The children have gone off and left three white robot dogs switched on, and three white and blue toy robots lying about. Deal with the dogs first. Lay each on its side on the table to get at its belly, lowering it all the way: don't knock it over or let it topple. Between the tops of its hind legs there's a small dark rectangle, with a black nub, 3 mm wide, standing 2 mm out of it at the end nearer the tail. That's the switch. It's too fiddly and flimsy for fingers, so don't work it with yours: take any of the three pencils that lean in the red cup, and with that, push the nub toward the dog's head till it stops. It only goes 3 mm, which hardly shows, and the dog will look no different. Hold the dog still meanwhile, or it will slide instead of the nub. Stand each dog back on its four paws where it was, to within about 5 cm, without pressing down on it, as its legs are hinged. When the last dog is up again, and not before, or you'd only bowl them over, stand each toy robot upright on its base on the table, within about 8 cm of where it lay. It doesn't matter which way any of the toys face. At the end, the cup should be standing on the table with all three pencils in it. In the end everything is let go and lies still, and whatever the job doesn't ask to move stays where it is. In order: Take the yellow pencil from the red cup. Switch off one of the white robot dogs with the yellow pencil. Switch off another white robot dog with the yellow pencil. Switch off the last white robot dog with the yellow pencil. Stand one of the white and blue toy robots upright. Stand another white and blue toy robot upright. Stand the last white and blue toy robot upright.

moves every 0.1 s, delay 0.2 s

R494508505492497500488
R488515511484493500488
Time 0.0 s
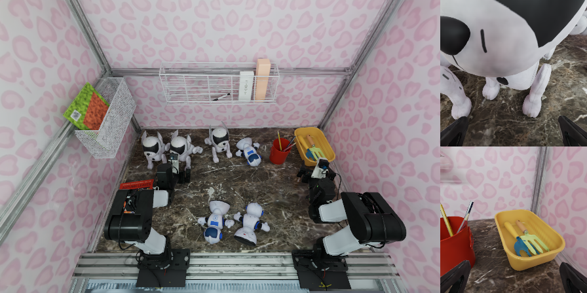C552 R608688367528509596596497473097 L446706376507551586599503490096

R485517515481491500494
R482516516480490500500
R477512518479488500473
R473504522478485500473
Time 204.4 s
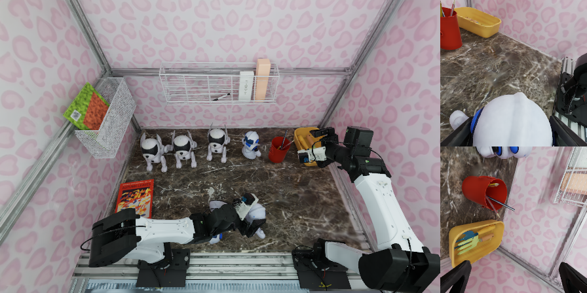C552 R593651368480555581476417551096 L535686311586535536546477414077

L506478503507501484490
L505480503506501485490
L503483502505501488490
L501485501504501489490
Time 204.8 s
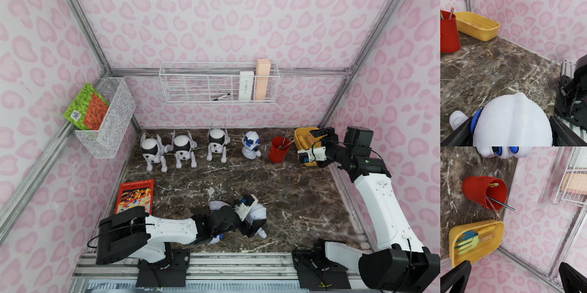C552 R593651368480555581476417551096 L536686311588531537545476414077

L500488501504500491490
L499491501503500492490
L499494501503500494490
L498497501502500495490
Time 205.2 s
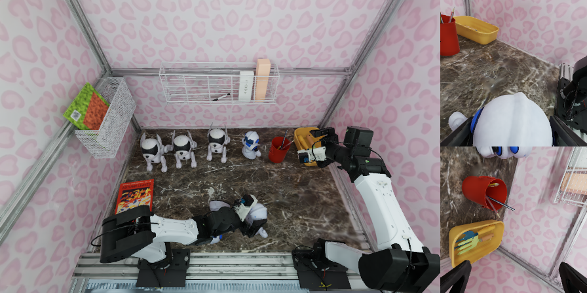C552 R593651368480555581476417551096 L537686311589528537544476413077

L498499501502500496490
L497499500502500496490
L497499500502500497490
L496499500502500497490
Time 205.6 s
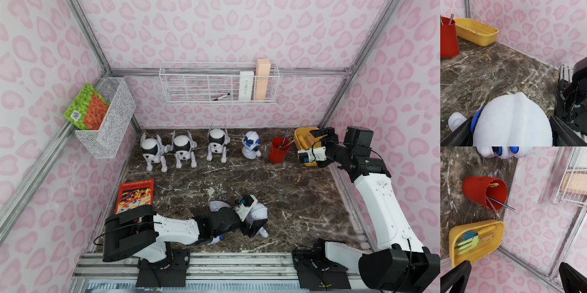C552 R593651368480555581476417551096 L537686311589526537543476413077

L497499500501500497490
L497499500
L497499500
L497499500
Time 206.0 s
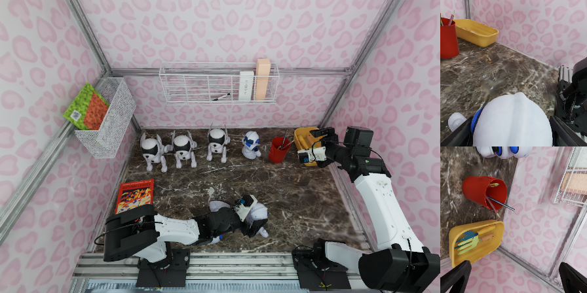C552 R593651368480555581476417551096 L537686311589525537543475413077

L498499501
hold
hold
hold
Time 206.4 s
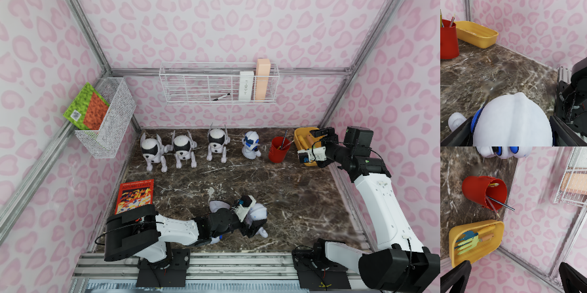C552 R593651368480555581476417551096 L536686311590523537542475413077

hold
L500499500501500500521
L500499500501500500521
L500498500501500500517
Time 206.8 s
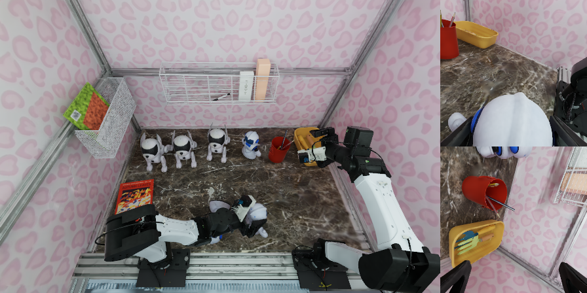C552 R593651368480555581476417551096 L536687311590524537542475413080

L501493501
L502491501501500497500
L502490501501500497500
L497492498501500498500
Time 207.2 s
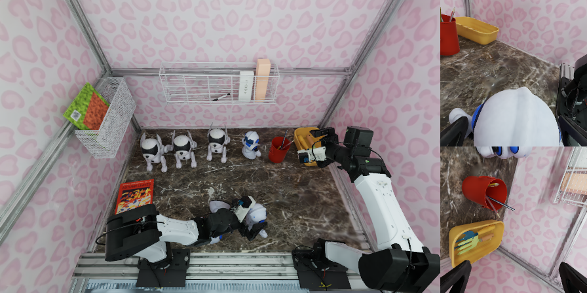C552 R593651368480555581476417551096 L535688311589525537543476413096

L491493496500500499500
L483494492500500500500
L477498489499500502500
L471505487498500505500
L467510486497499508500
L461510485494497511500
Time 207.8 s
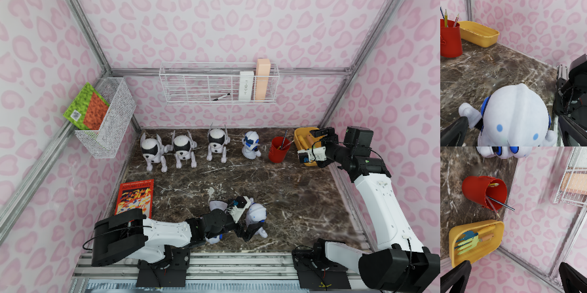C552 R593651368480555581476417551096 L530685309590524537543476413096

L458509484491496513500
L468512489492496512500
L472519494487493516500
L474523497483491519500
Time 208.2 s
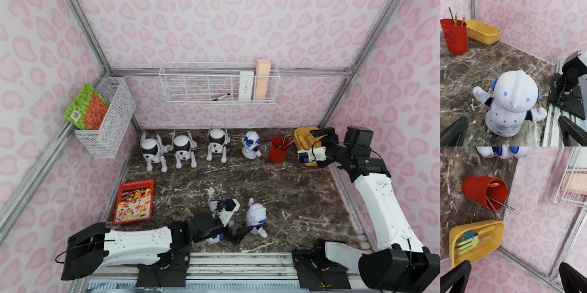C552 R593651368480555581476417551096 L518680305589526538544475414096

L468515496481489520500
L463504496482487517500
L457505495484486518500
L453513494484486521500
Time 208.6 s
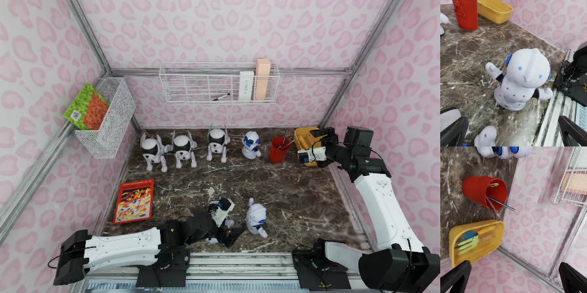C552 R593651368480555581476417551096 L511683304580546539555471422096

L450520493484486522500
L449521492485486522500
L452523489484487521500
L455522488484487519500
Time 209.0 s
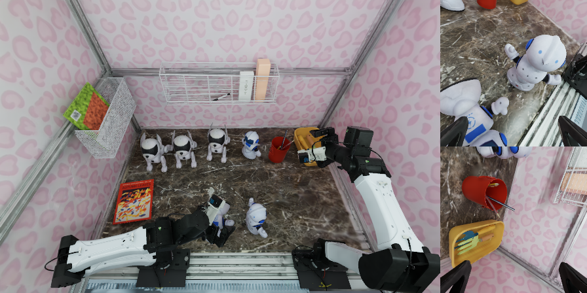C552 R593651368480555581476417551096 L498686303564566540570472435096

L468515490489490513500
L475515489489492511500
L481514488489493510500
L485513489489493509500
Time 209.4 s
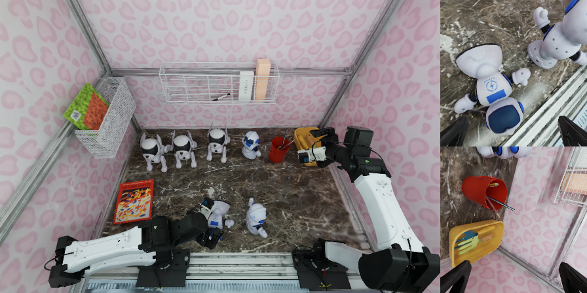C552 R593651368480555581476417551096 L490692300551578536578475443096

L490508490491495506500
L493507491492496505500
L495505492494497504500
L497506492494498504500
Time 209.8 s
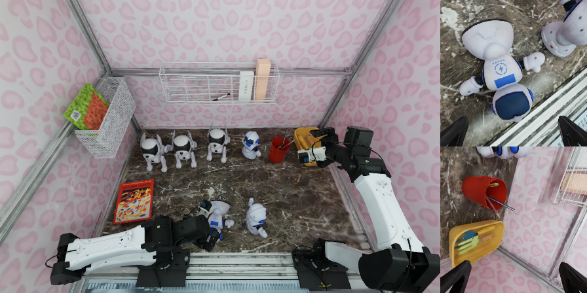C552 R593651368480555581476417551096 L486696298543585531583477450096

L497506492494499504500
L497506492494498504500
L496507492495498505500
L496507492495499505500
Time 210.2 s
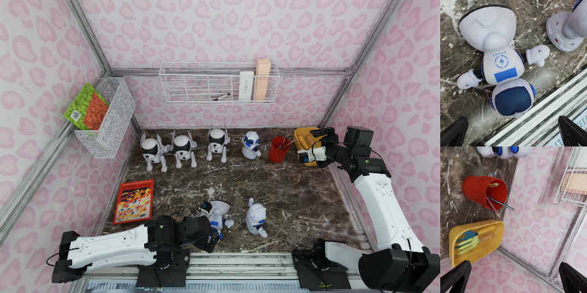C552 R593651368480555581476417551096 L486698296540588528584477452096

L496504494496499503500
L496502496497499502500
L496501497
L496501497
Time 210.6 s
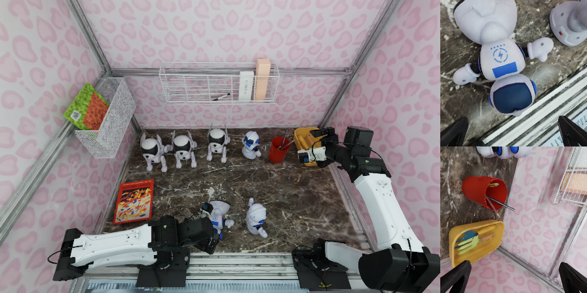C552 R593651368480555581476417551096 L486699295538589526585478452096

L496501497
L496501498
L496500498
L498500499
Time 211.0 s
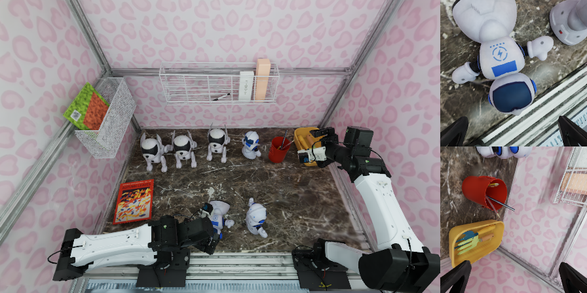C552 R593651368480555581476417551096 L486700295537589525585478452096

hold
hold
L501498500
L501498500
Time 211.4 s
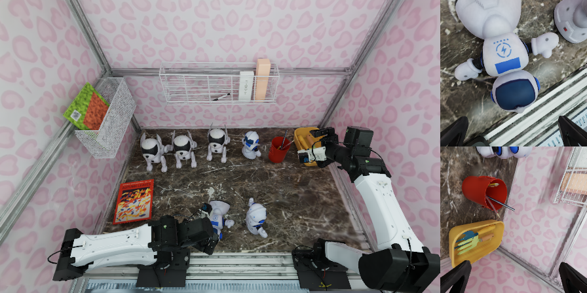C552 R593651368480555581476417551096 L485700294536590525586479453097

L501498500
hold
hold
hold
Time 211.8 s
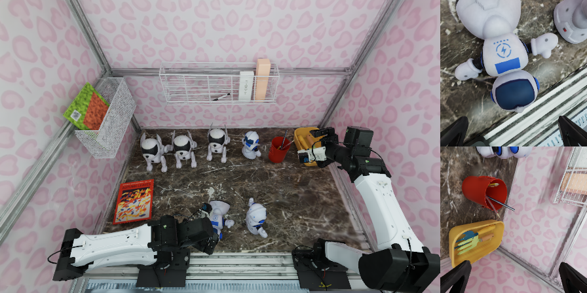C552 R593651368480555581476417551096 L485700294536590525586478453097

L510509504501500498500
L517516507502500496500
L518517507502500495500
L514521507502500496500
L513519508502500496500
L511520508
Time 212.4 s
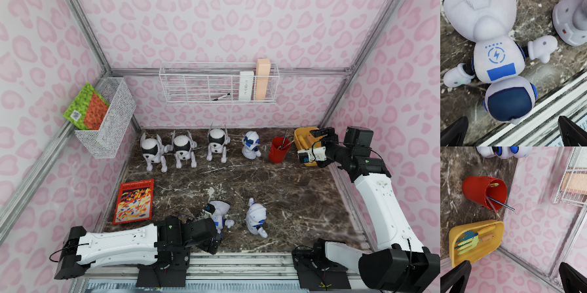C552 R593651368480555581476417551096 L489704295538589525585477453097

L507519507501500500500
L504516505
L502514504500500500500
L499515504
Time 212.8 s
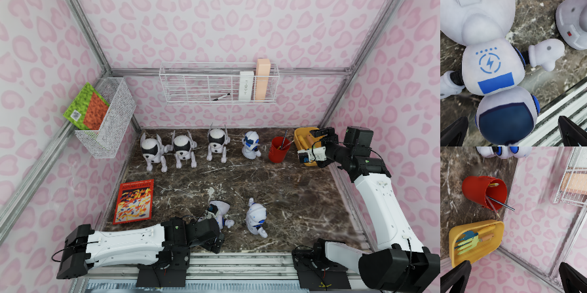C552 R593651368480555581476417551096 L491709297537589525586477454097

L498515503500500501500
L498515503
L498515502500501502500
L498512502
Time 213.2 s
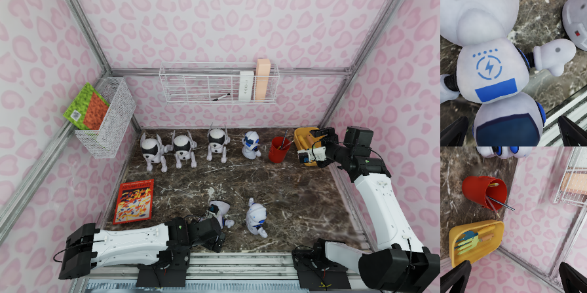C552 R593651368480555581476417551096 L491712297536590525586478454097

L498509502
L497507502
L496507501
L496507501
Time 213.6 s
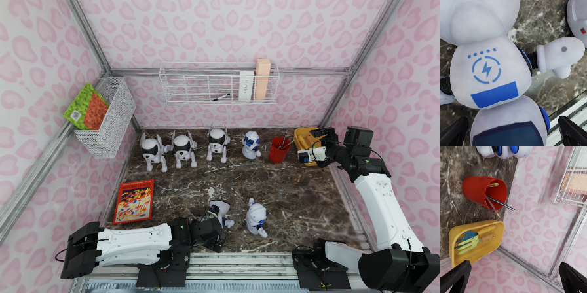C552 R593651368480555581476417551096 L492713298536590525586478454097

L495507500
L496505501
L498503501
L500500501
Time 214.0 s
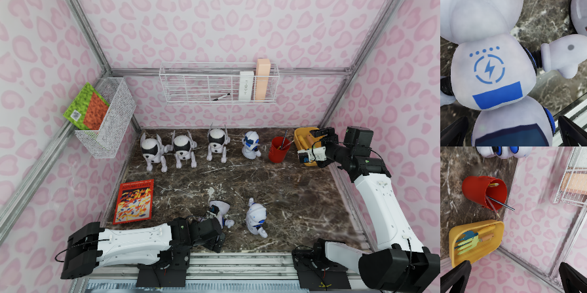C552 R593651368480555581476417551096 L490715298535590525586479454097

hold
L501499500500500500460
L500500500500500500460
L500500500500500500477
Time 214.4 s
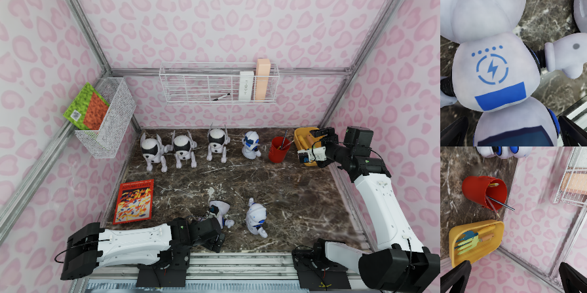C552 R593651368480555581476417551096 L491715298536590525586479454078

L500500500500500500479
L500500500500500500479
L500500500500500500479
hold
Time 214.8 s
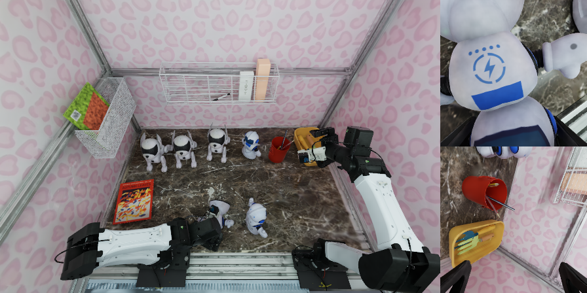C552 R593651368480555581476417551096 L491714298535590525586479454077

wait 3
L492491496495497504490
L485481491490493507490
L488468490487491506490
L493460492487489503490
L501458494484486501490
L504459494481483500490
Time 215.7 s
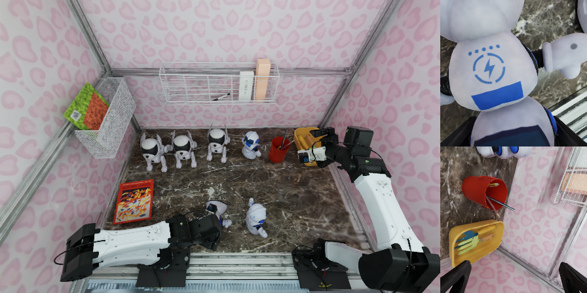C552 R593651368480555581476417551096 L489708296530594518589479461077

L507462494478482501490
L508463493477481501490
L509464494477482499490
L510465495478482498490
